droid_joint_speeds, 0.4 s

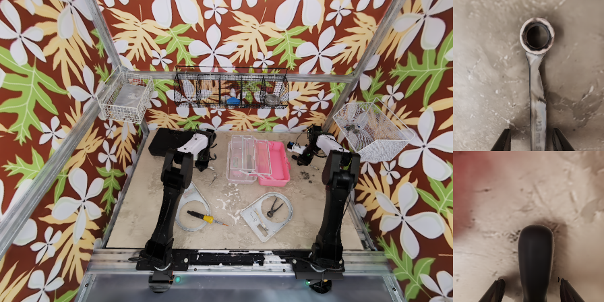R joints -10 138 113 -54 -5 -66, 505 -372 17, 19 5 -98, 82 -56 13, 46. L joints -18 141 118 -69 -7 -103, 452 195 14, -1 16 -99, 100 -9 -2, 38. Camera -127 65 865, 63 -1 -77, 0 -100 1

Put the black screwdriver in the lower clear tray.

[-0.01, -0.01, 0.01, -0.02, -0.01, -0.01, 1.00, 0.01, 0.00, 0.06, -0.05, 0.02, 0.00, 1.00]
